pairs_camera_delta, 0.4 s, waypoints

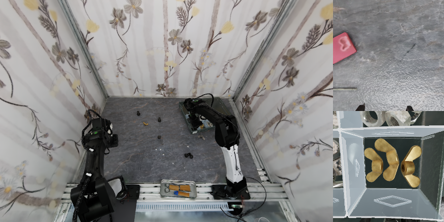R 216 103 995, 23 54 81, 28 76 -59, 31. L -321 188 806, -7 30 95, 98 -13 12, 40. Camera 884, 2 -63 -77

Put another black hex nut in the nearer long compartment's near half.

R: position x=-36 y=-26 z=-50 rotation rx=+2.7 ry=-14.9 rz=-14.1 grip=+5 | L: position x=+0 y=+0 z=+0 grip=+1
